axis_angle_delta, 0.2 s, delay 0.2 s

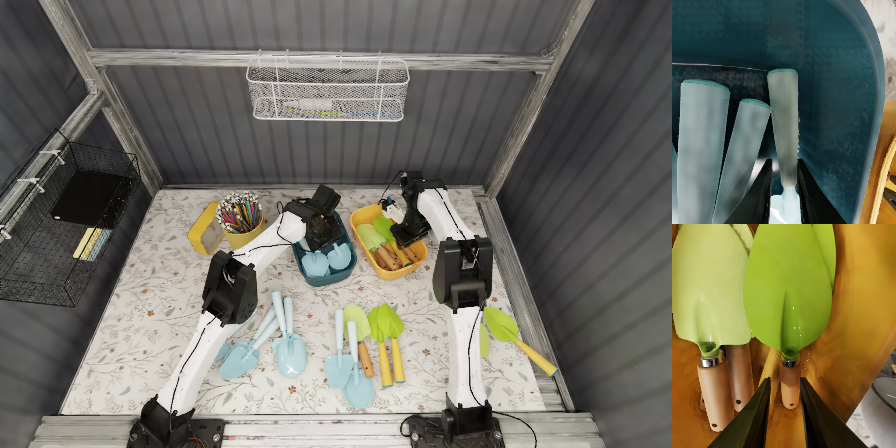R 483 -248 49, 7 5 -100, 53 -85 -1, 33. L 508 -33 31, 33 -28 -90, 29 -88 38, 27. Camera -106 -40 893, 62 -1 -79, -1 -100 0

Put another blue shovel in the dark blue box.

right position: -0.2 -0.1 2.9; rotation: 0.02 -0.97 -0.24 3.0; gripper: 3.3
left position: -0.2 0.6 3.3; rotation: -0.64 -0.68 0.36 2.7; gripper: 2.7
